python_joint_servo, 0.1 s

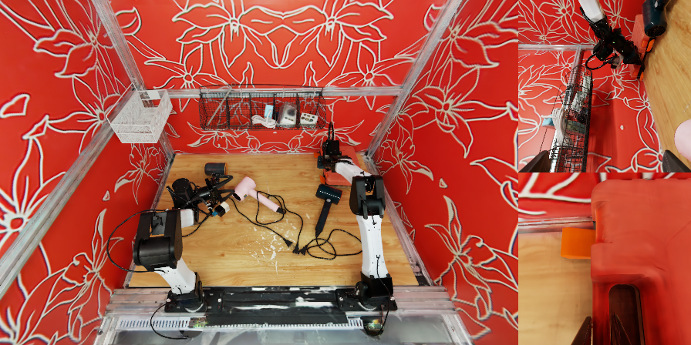R joints 4 145 118 -21 6 7, 642 -281 41, 68 -7 -73, -10 -100 0, 13. L joints 6 96 38 58 72 89, 369 185 210, 42 -91 -1, -1 0 -100, 85. Camera -137 68 877, 65 0 -76, -1 -100 -1
right.servo_j([0.072, 2.524, 2.059, -0.368, 0.098, 0.124])
right.gripper.move(0.013)
left.servo_j([0.110, 1.674, 0.658, 1.006, 1.263, 1.556])
left.gripper.move(0.085)

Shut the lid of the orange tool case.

right.servo_j([0.071, 2.519, 2.048, -0.347, 0.103, 0.132])
right.gripper.move(0.011)
